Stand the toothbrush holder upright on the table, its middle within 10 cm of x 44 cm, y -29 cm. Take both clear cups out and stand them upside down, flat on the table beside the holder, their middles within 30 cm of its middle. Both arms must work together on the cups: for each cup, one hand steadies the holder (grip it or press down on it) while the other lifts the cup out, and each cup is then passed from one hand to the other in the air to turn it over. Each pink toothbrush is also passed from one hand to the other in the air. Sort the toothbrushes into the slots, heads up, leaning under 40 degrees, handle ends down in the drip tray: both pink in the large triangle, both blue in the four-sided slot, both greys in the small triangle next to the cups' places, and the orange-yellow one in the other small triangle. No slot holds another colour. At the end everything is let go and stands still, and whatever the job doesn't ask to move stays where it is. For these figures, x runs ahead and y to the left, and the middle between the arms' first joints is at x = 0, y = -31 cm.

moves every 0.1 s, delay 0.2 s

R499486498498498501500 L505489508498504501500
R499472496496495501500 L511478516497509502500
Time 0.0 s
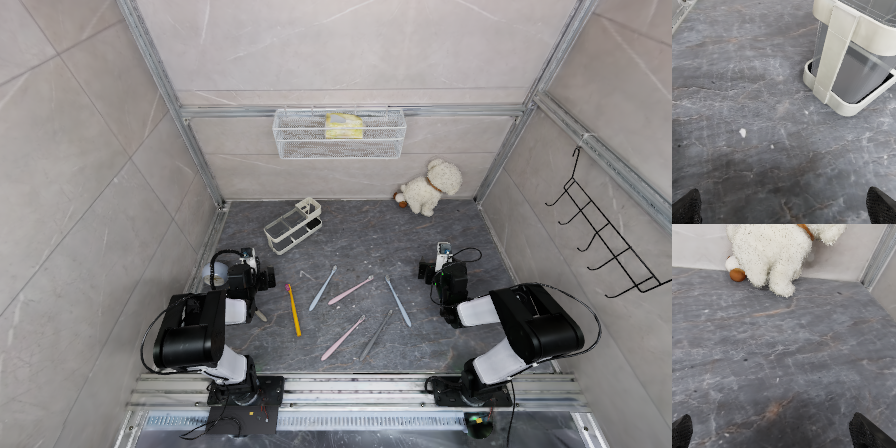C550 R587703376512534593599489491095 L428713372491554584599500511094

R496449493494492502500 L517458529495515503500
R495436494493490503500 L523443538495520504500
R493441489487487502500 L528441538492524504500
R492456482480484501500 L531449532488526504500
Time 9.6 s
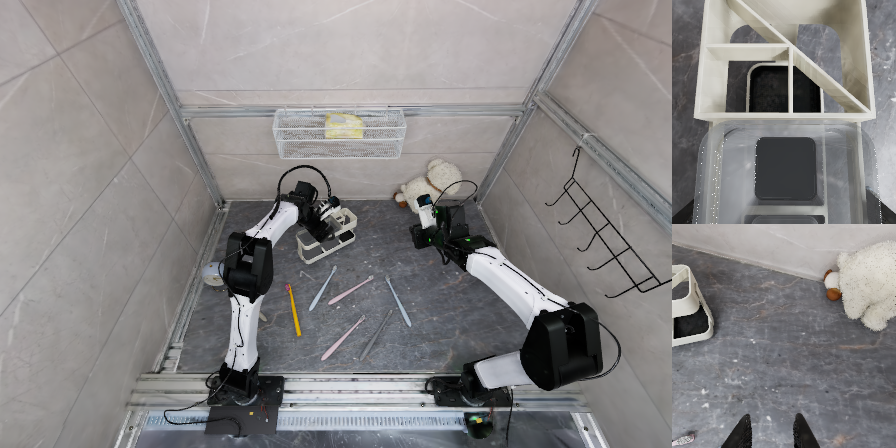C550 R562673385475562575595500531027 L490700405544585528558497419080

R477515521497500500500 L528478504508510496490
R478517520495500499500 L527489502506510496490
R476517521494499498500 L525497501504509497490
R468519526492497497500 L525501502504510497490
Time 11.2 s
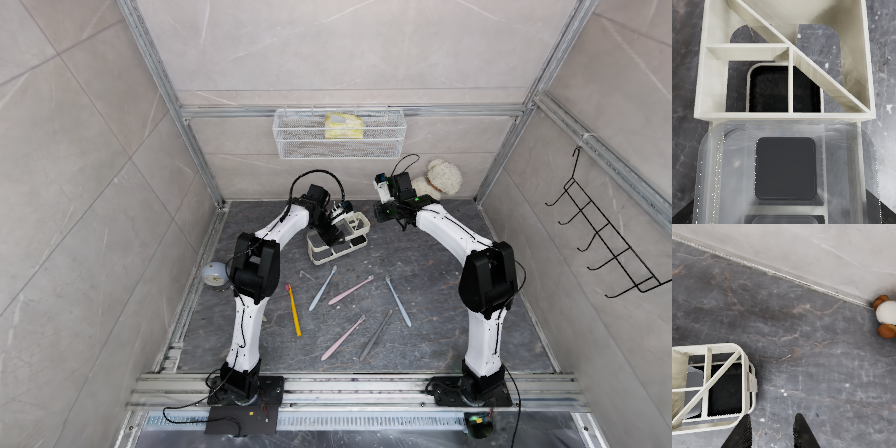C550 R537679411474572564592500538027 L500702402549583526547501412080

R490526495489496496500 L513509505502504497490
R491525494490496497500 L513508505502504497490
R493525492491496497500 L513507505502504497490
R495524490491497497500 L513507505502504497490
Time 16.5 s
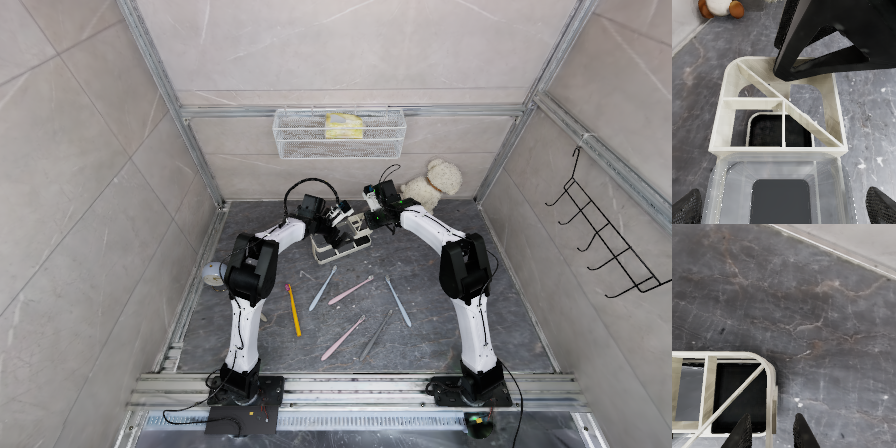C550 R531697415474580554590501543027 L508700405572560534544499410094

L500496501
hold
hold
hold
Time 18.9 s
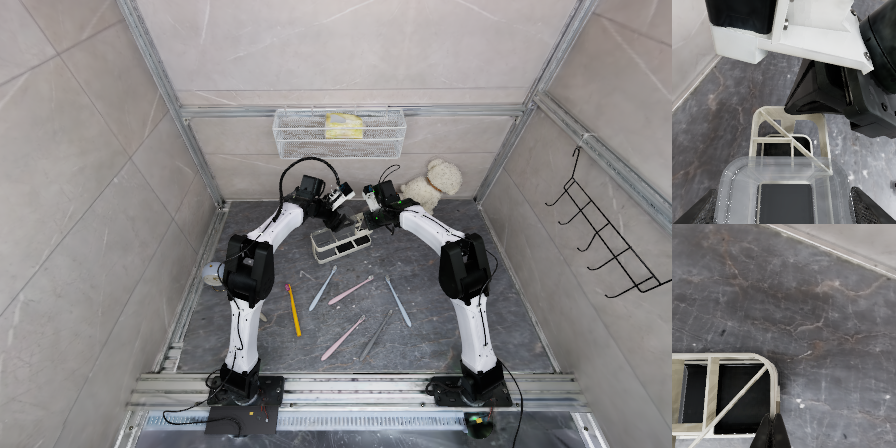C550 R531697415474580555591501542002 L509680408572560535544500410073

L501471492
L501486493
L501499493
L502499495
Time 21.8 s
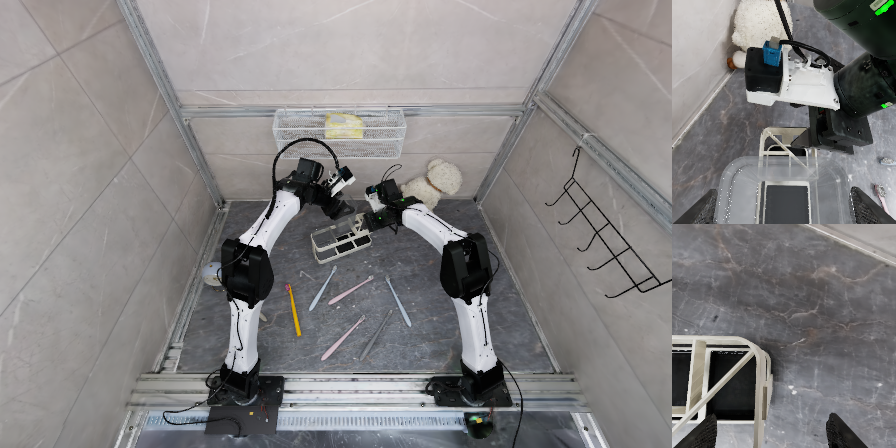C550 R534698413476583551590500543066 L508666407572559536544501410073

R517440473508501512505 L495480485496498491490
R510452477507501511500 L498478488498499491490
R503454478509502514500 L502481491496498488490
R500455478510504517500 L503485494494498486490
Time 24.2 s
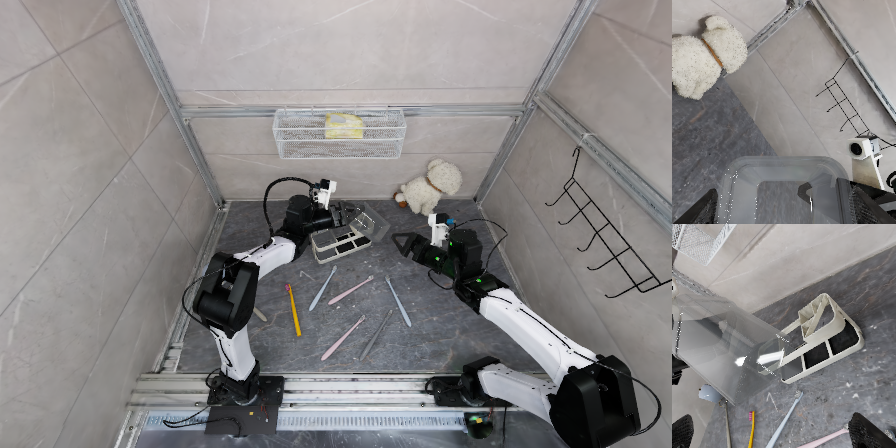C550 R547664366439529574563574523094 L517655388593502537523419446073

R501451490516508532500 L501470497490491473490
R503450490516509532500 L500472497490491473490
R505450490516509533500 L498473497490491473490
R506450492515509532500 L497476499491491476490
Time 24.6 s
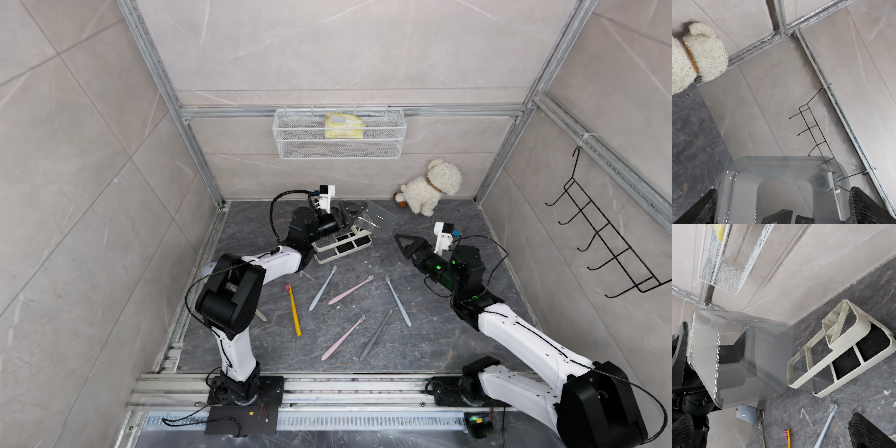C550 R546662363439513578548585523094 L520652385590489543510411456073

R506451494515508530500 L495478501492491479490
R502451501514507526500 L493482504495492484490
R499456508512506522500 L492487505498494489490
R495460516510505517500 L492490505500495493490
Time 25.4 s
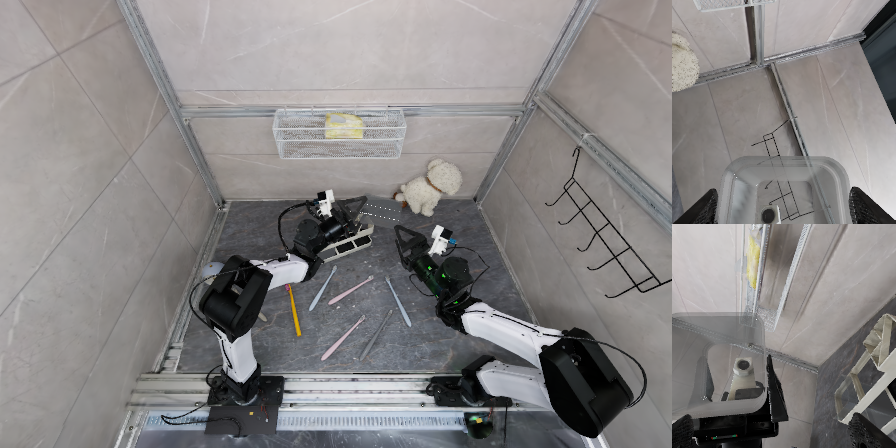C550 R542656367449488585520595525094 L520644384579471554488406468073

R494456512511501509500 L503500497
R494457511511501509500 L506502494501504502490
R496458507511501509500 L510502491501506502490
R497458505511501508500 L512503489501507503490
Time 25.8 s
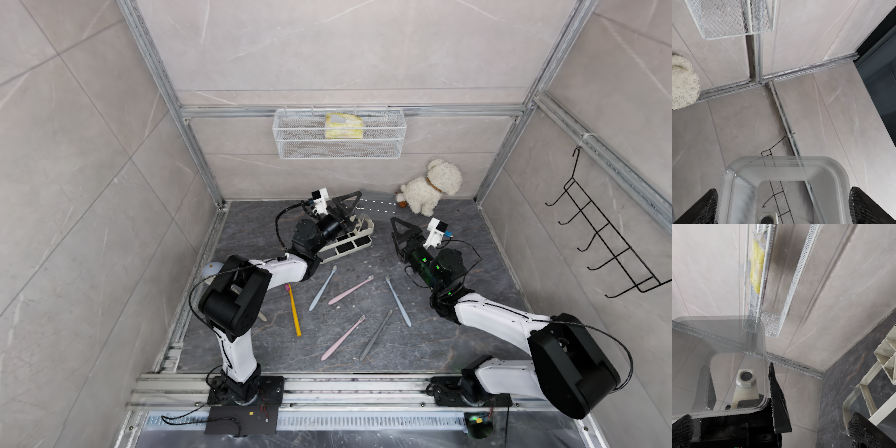C550 R540654372449487585520595526094 L517643387574469560487406468073

R497458505510501508500 L514503487501508503490
R496458507510501508500 L515503487501509503490
R496458508510501508500 L516504486501509503490
R496458508510501508500 L517504485501510504490
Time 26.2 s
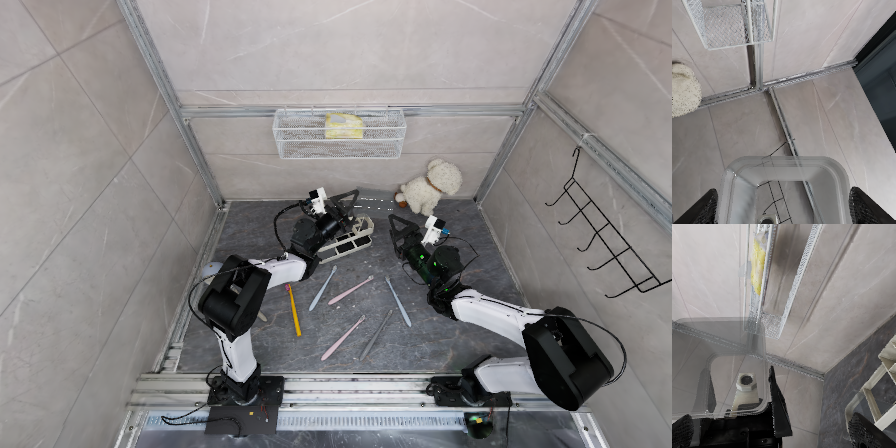C550 R539654374449486585519594527094 L516643388572468562487406468073

R497459506510501508500 L519505483502511504490
R498460504510501508500 L521505482502512504490
R499460502510501508500 L522505481502512505490
R500460501510501508500 L523505480502513505490
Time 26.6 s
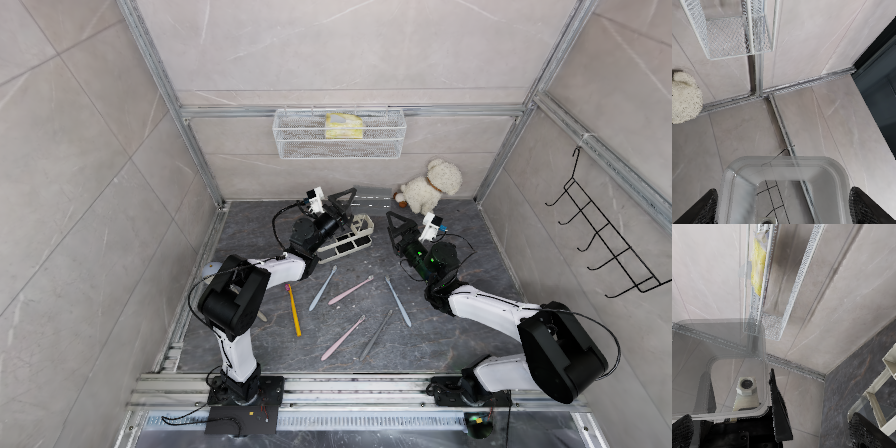C550 R537653376449486585519594527094 L514643390570468564487406468073

R500460501510501508500 L523505480502513505490
R500460501510501508500 L523505480502513505490
R500460501510501508500 L523505480502513505490
R500460501510501508500 L523505480502513505490
R500461501510501508500 L523506480502513505490
R500461501510501508500 L523505480502513505490
R500461501510501508500 L523506480502513505490
R500461501510501508500 L523506480502513505490
R500460501510501508500 L523506480502513505490
R500460501510501508500 L523506480502513505490
R500500500500500500500 L500500500500500500490
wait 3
R504498495
R508498490
R513496483
R515487478503499502500
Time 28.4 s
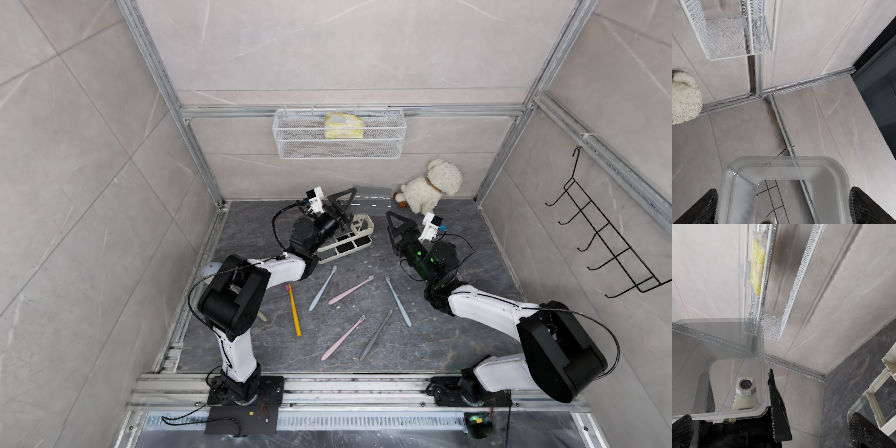C550 R538654375449487585520595526094 L514643389570468564487406468073

R513480482505499503500 L492499506500496499490
R513473485508497504500 L488499511499494498490
R513471486508495505500 L487499511499493498490
R511468487509492505500 L489499509499494498490
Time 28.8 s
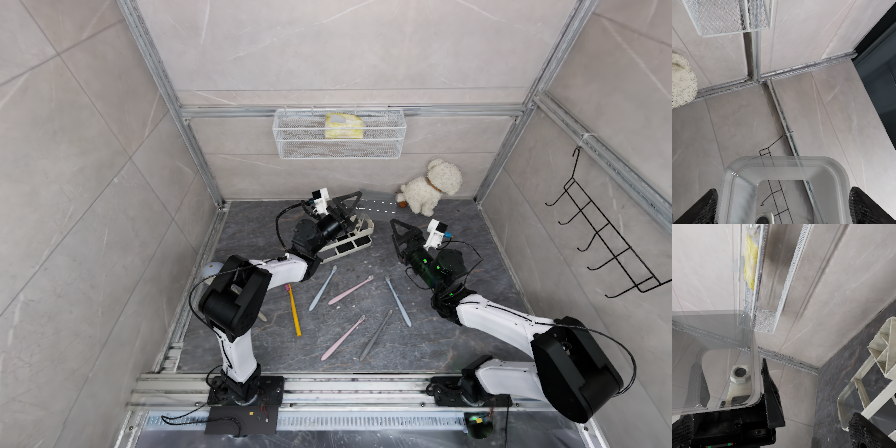C550 R540655370448489585521595524094 L518643386575468559486406468073

R508463488510490506500 L490499509499494498490
R503468490509491505500 L492499507500495499490
R500472491508493505500 L495499505500497499490
R499472491508495505500 L497499502
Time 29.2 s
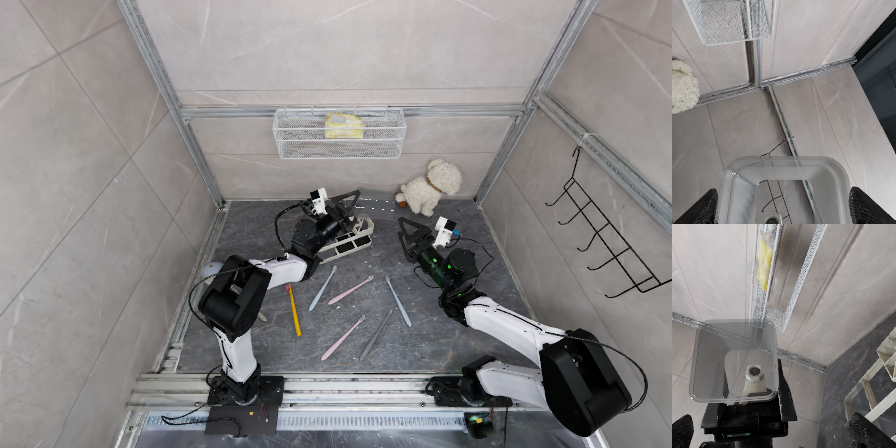C550 R544652369445486583518594528094 L517643387573468561486406468073

R501472493508497505500
R502472494508499505500
R503472494508499505500
R503473495508500504500
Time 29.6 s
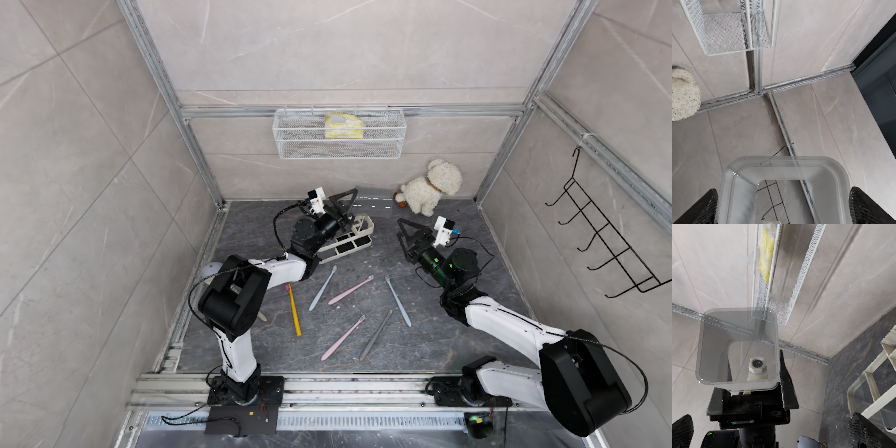C550 R543652368441486580516594528094 L515642389571468563486406467073

R502478497507500503500
R501485499504500502500
R500494500
hold
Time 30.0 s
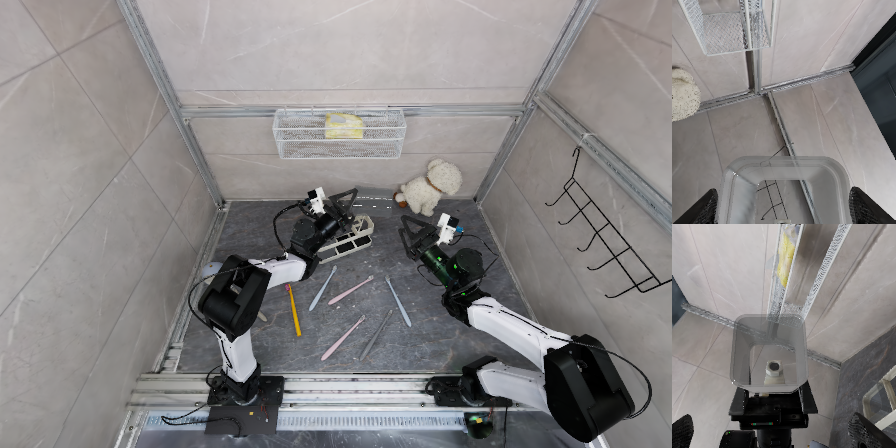C550 R544646367441479578513593534094 L515642389570468563486407467073

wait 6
R500502500
R500502500
R500502501
R500502501
R500502501
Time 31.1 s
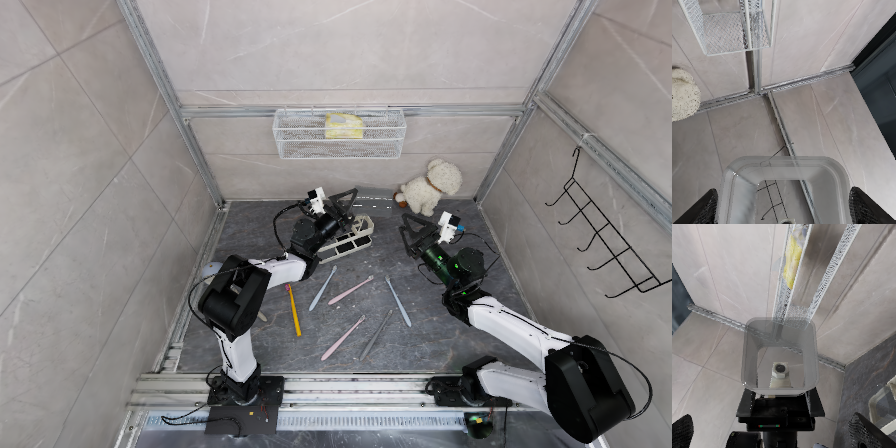C550 R544644367441478578512593535094 L515642389570468563486407467073

R500502501
hold
hold
R497500504
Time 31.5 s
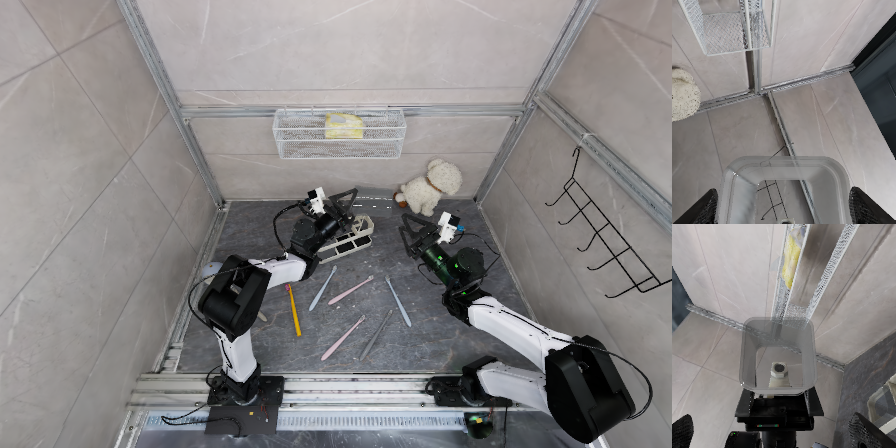C550 R544644367441478578513593535094 L515642389570468563486407467073

R493499507
R489498513
R486500517
R484500519
R482498519
R482496519
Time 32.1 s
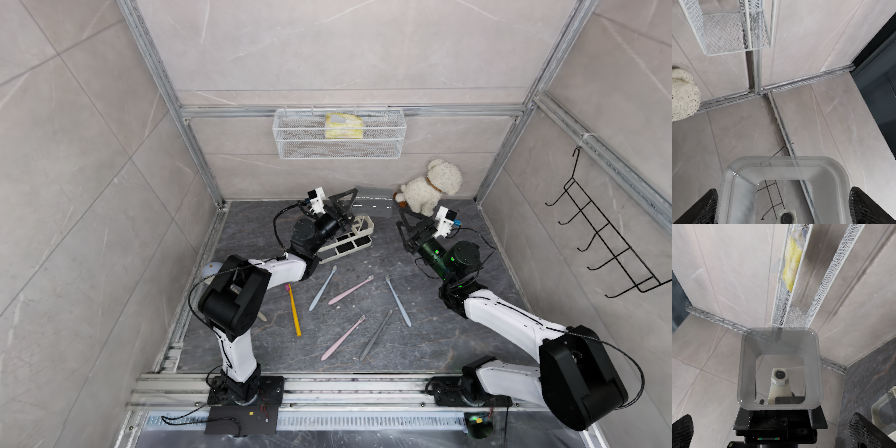C550 R542643371441479578512593535094 L515642389570468563486407467073

R484497518
R488499513
R489501511
R490502510
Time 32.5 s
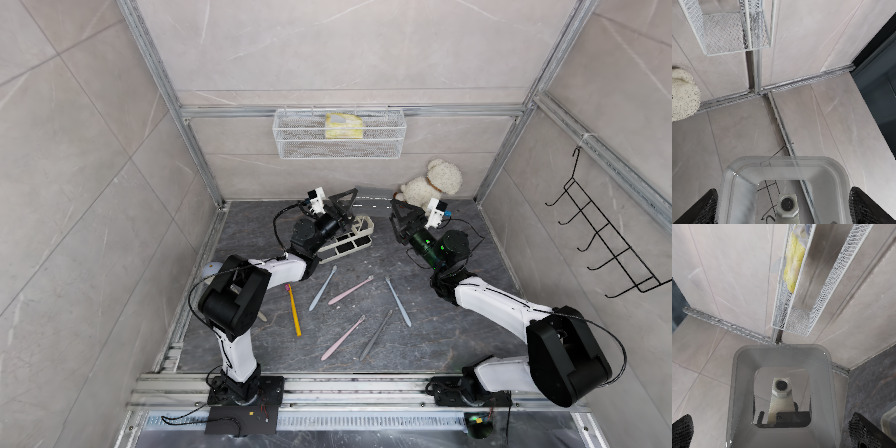C550 R537641377441478578512593535094 L515642389570468563486407467073

R489502510
R490504509
R490504509
R490504508
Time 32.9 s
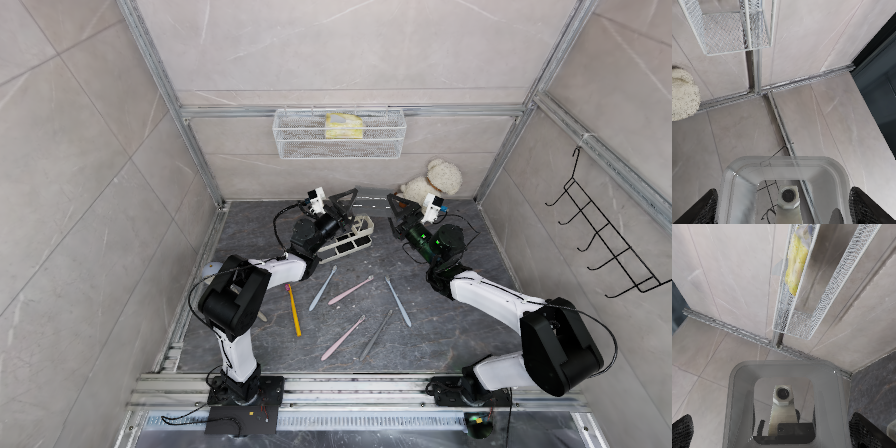C550 R535639380441478578512593535094 L515642389571468563486407467073

R490505509
R491506506
R493507505
R494508503
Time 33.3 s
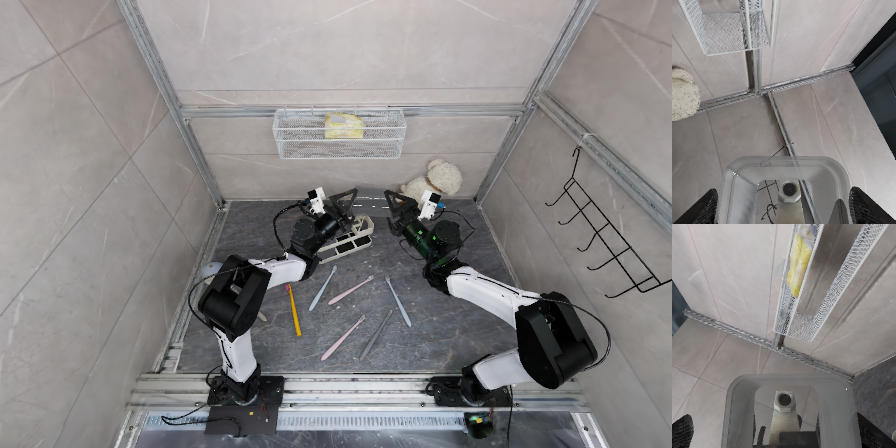C550 R534638382442477578511593536094 L515642389571468563486407467073

R495508502
R495508502
R495508502
R495507502
R497505501
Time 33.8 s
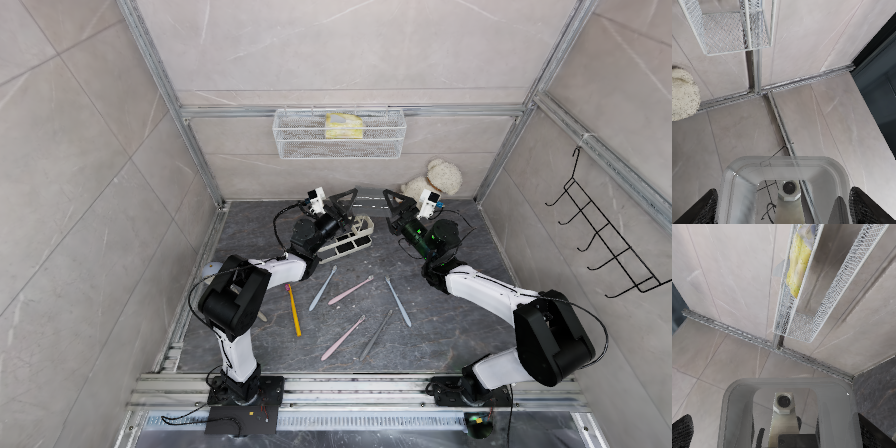C550 R533639383442478578512593535094 L515642389571468563486407467073

hold
hold
hold
R500499500501500501460
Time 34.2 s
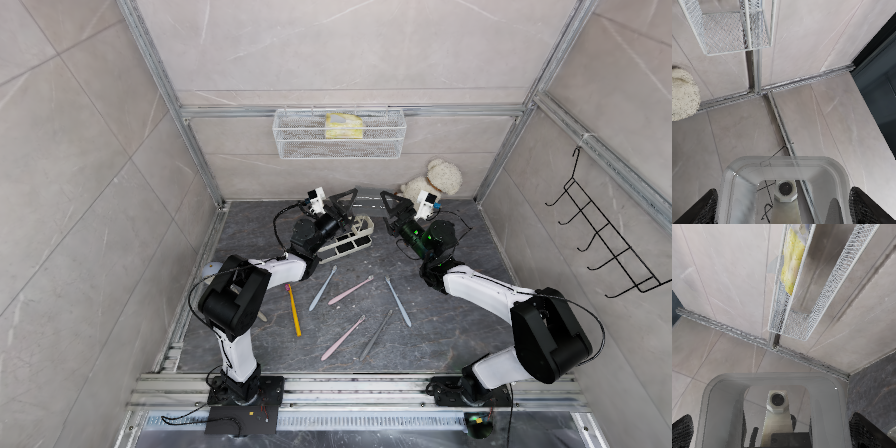C550 R532640383442479578513593535094 L515642389571468563486407467073

R500499499501500501460
R500499499501500501460
R500498499501499501460
R500498499501499501460
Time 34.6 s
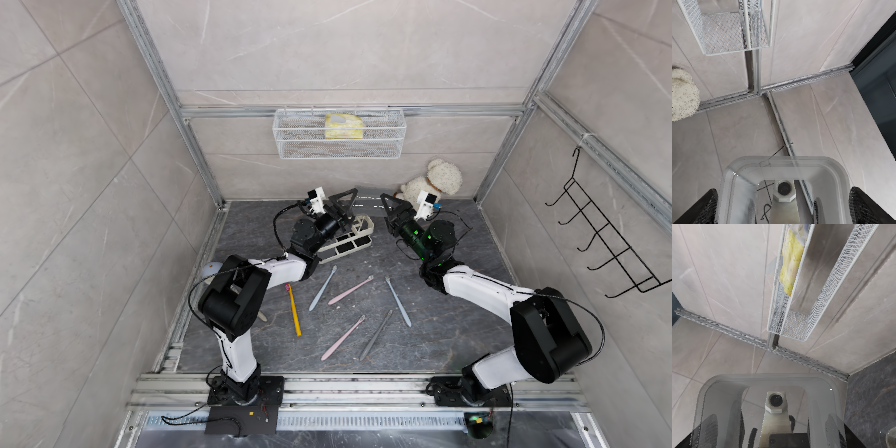C550 R532641384442479579513593534065 L515642389571467563486407467073

R500498499501499501460
hold
hold
hold
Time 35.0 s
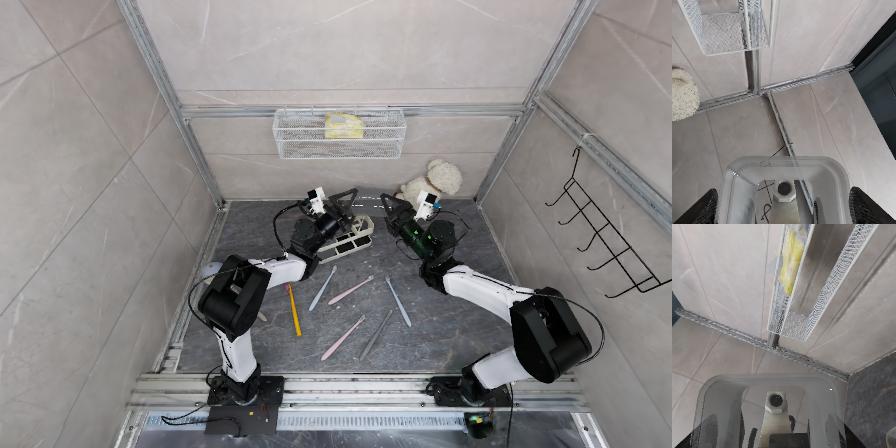C550 R532641384442479579513593534065 L515642389570467563486407467073

R501498499
R501498499
R501498499
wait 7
L501500500499500500522
L501501500499500500522
L500501501499500500520
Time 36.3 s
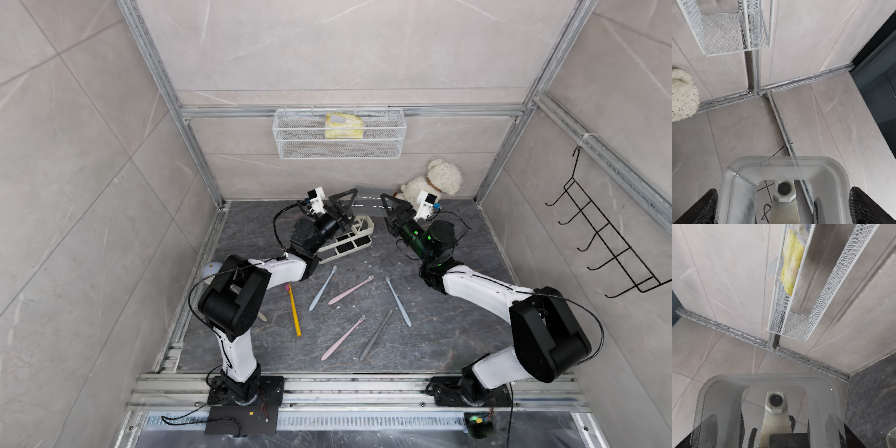C550 R532641384442479578513593535065 L515642389571467563486407467074

R500503501
R501505502
R501505502
R509508504498502497490 L492501502
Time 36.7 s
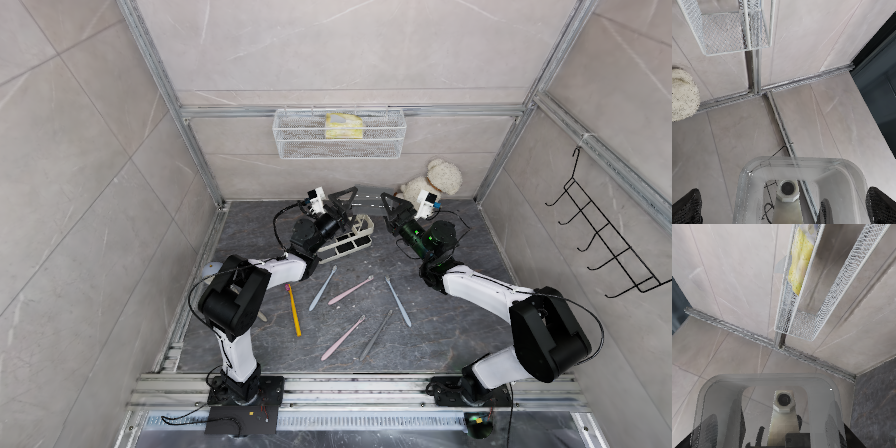C550 R532639383441476577511592537065 L515642389571467563486407467094

R516510507498502495490 L483502504
R522518515497501491490 L477505506501500503500
R526523523497501487490 L473506505503501506500
R518521519497500488490 L481502500505502505500
R511526523497498486490 L489502497507504508500
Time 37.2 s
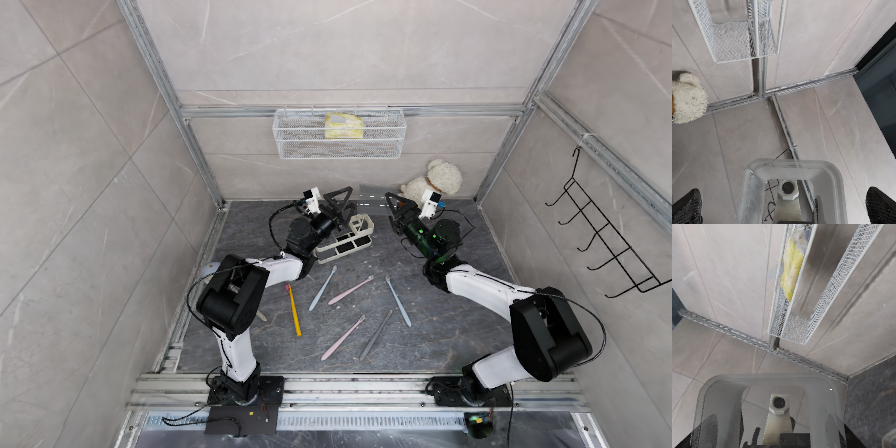C550 R537641385442479578515592536065 L510645391570470564488406469094

R507526527497497484490 L494502494509505510500
R510527534498498482490 L493505495510505513500
R509519526498499486490 L494503497508503510500
R508521525498499485490 L496506497509504512500
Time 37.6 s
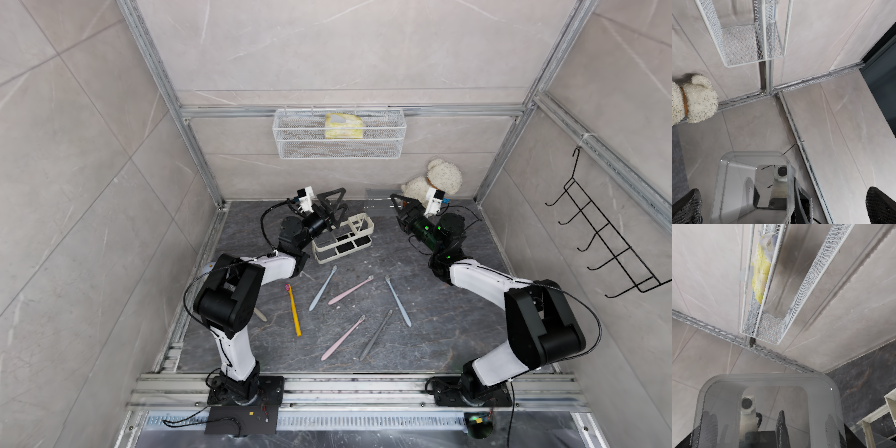C550 R542649393439489579526591533065 L506647392574472561493406466094

R508523526498498484490 L498508497510504513500
R511526533498498482490 L496510498511505515500
R515533535497499479490 L494514501512505518500
R514537533496499476490 L495517502514506521500
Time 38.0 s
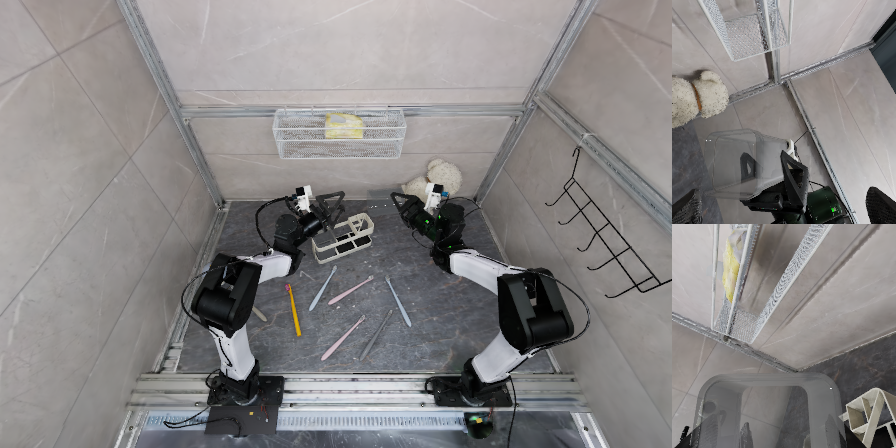C550 R546655401438498578537587531065 L504649392579477557501408461094

R508527522497499481490 L497512501512505517500
R506526516496499479490 L498512502513506518500
R505526512496498477490 L498516502513506520500
R506528514495498474490 L496519504515507522500
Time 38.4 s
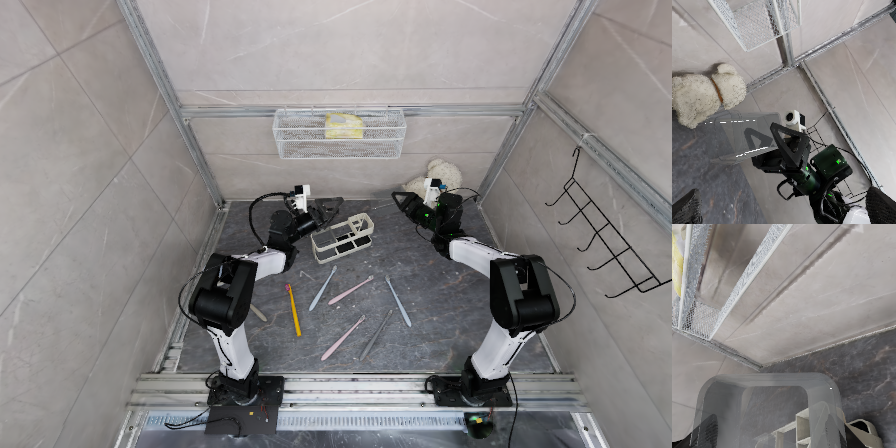C550 R550664410439512578553580529065 L502654392584486552513412454094

R506532513494499472490 L494521505515507524500
R508537512493500471490 L494523505515508525500
R509539511493501470490 L494525504515508525500
R510538511493501469490 L494527503515509525500
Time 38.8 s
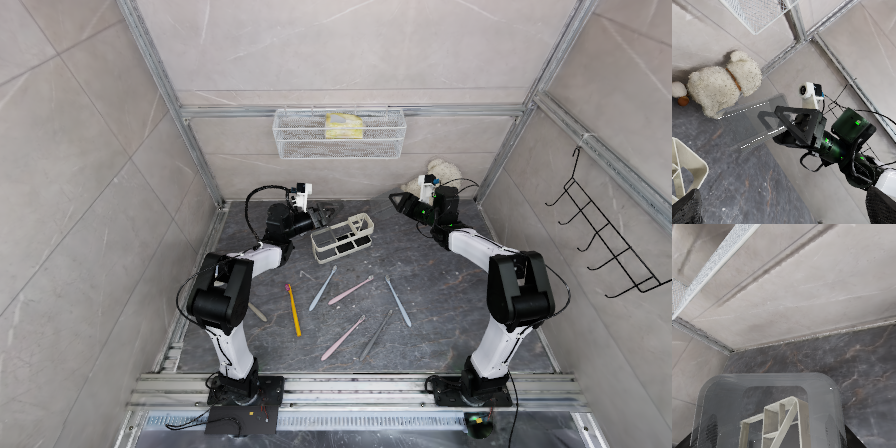C550 R550667413440524576566569530065 L501658393588495546525421445094

R510537511493501469490 L494528503514509525500
R508536509493500469490 L493529504514509525500
R506535508493499469490 L492530504514509525500
R507536507492499469490 L492532503513509525500
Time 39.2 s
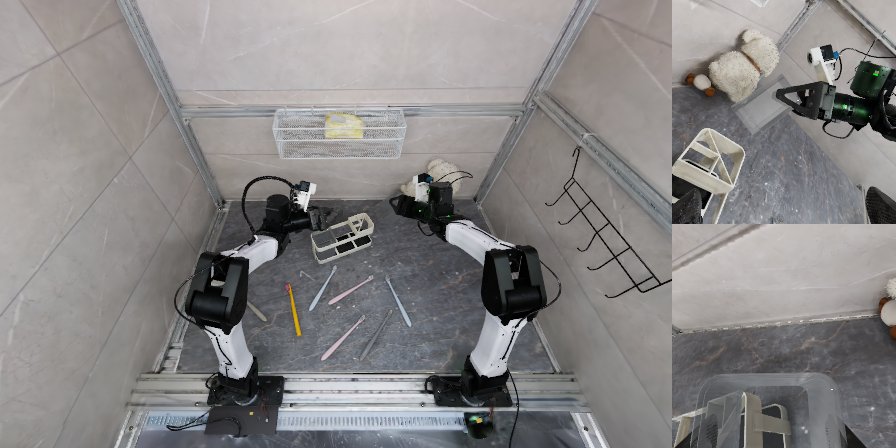C550 R553676417450542576583550526065 L499664394591511541538436433094

R508535507492500469490 L491533502512509525500
R509535506493500471490 L491532502512508524500
R509535505493500472490 L490532503513508525500
R508536503494500477490 L489532504513507525500
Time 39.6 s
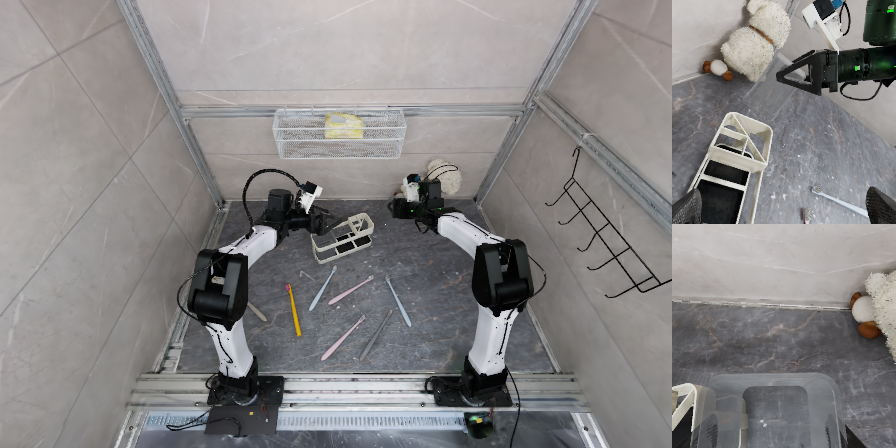C550 R554684420463558573593528525065 L497670395589527536545455423094

R507534503495500481490 L489530505513507524500
R506525501496500487490 L491523503510506519500
R504521501497500491490 L493520503509505516500
R502518501498500494490 L494517503508505514500
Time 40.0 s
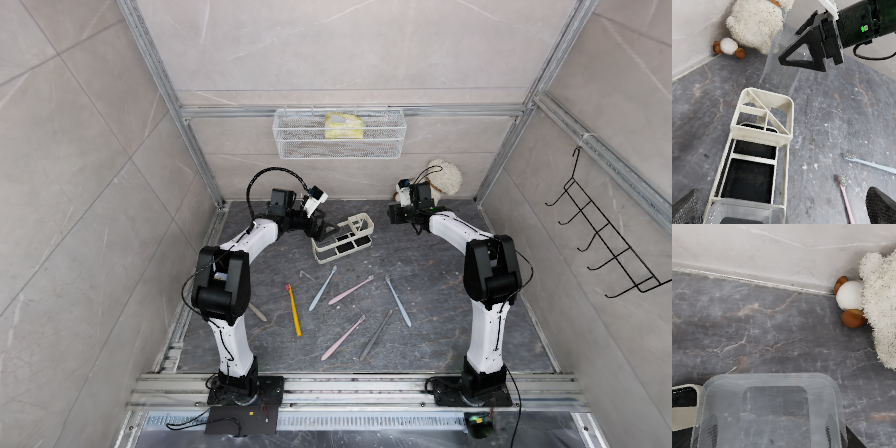C550 R556694422477568570597507525065 L495678396583544533547476415094

R500518500498500496490 L495515505507504513500
R499519500498500497490 L496513505506504511500
R499518499498500497490 L497509505505503508500
R499519499498500497490 L498509504505503508500
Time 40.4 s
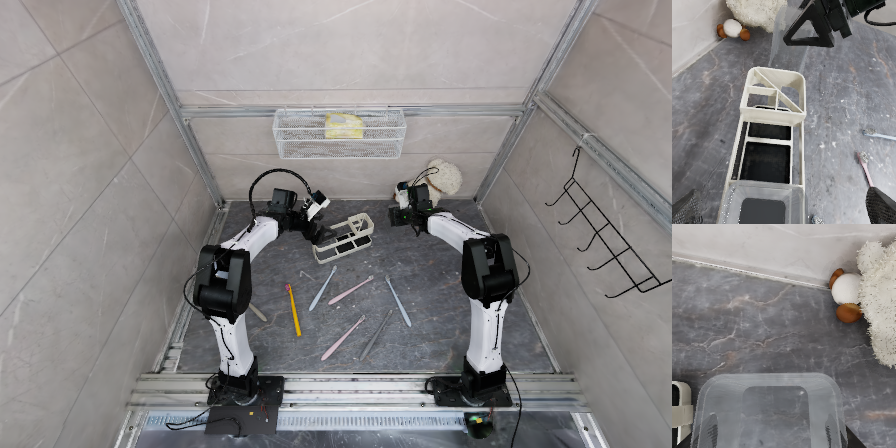C550 R557697422479569569597504525065 L493682396578552534546488412094

R499520499498500497490 L498508504505503508500
R499521499498500497490 L499508505505503508500
R499522498498500497490 L500508504504504507500
R499519498498500497490 L501507504503503505500
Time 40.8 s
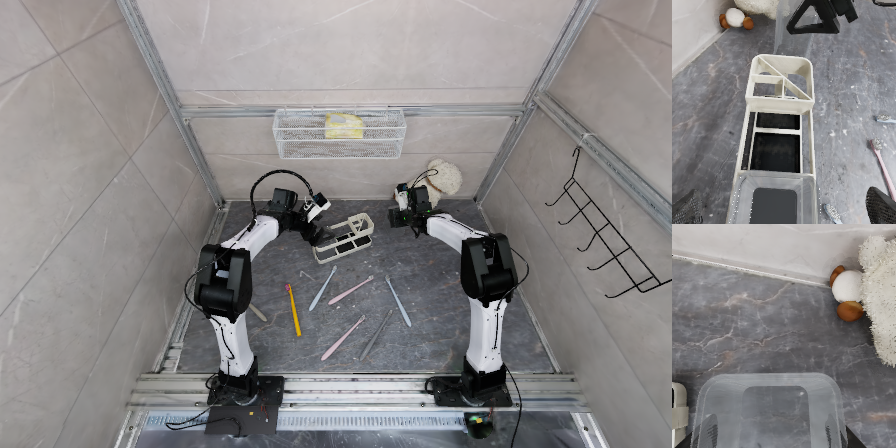C550 R557699422480569570597504525065 L491684397575557535545494411094

R498515498498500497490 L502505503502503504500
R498512499498500498490 L503503502502502502500
R498511499498499498490 L503502502502502502500
R499512498498499498490 L503501502
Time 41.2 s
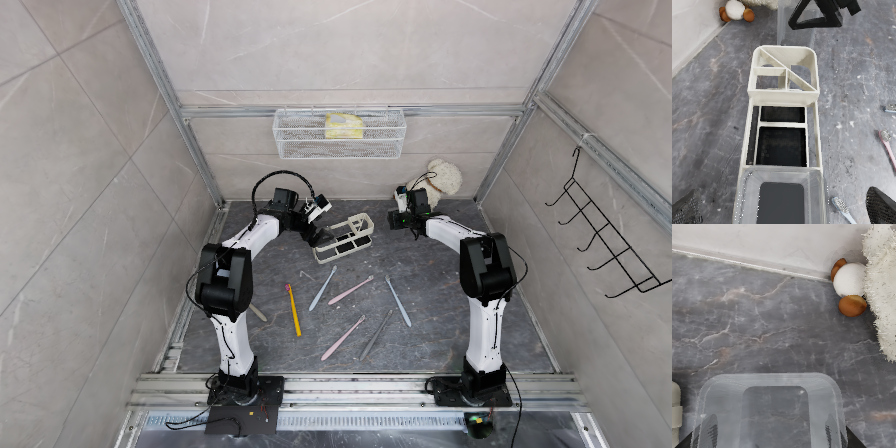C550 R557701422480569570597503524065 L490686397573559535544498410094

R499512498498500498490 L503501502
R499511498498500498490 L503501502
R499508498 L502501502
R500504499
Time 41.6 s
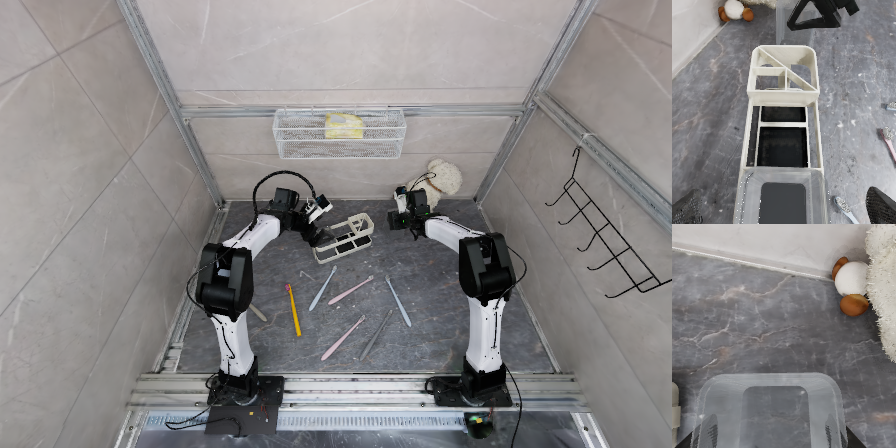C550 R557702422480570569597503525065 L491686397572560535543500410094

hold
hold
hold
hold
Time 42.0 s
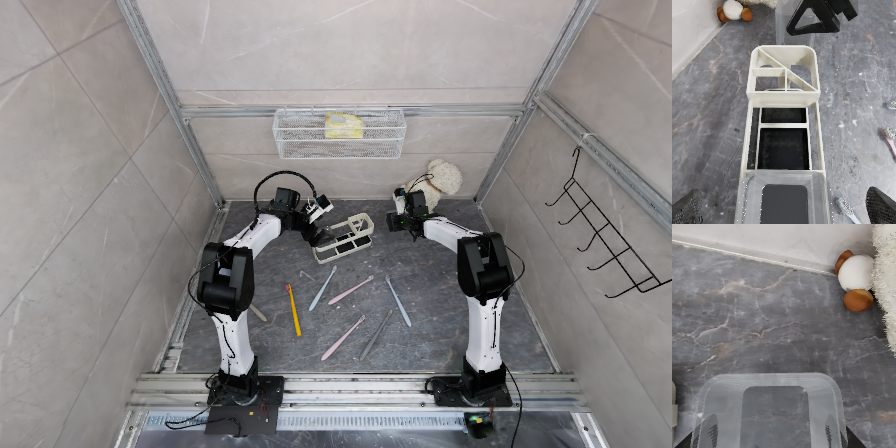C550 R557704422481570569597502525065 L491686398572560534543501410094

R500500499499500500522
R500500499499500500522
R500500499499500500519
hold
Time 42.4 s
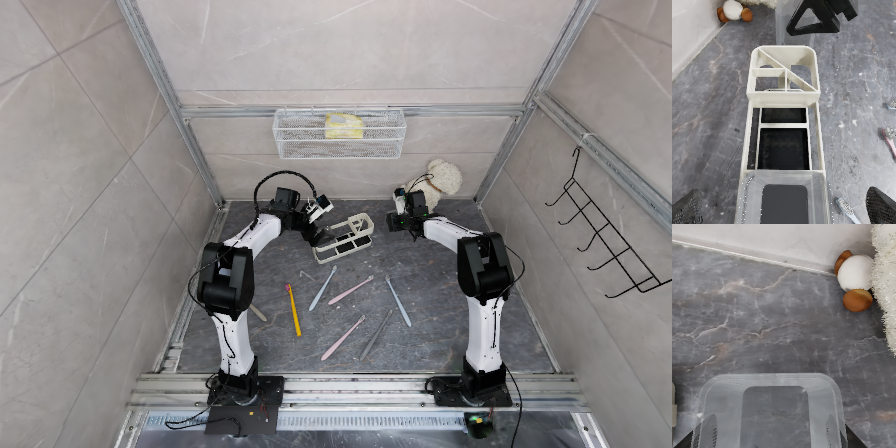C550 R557704422481570569597502525075 L491686398572560534543501410094

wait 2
R500492499
R500483499
R497470499
R493458499501498500500
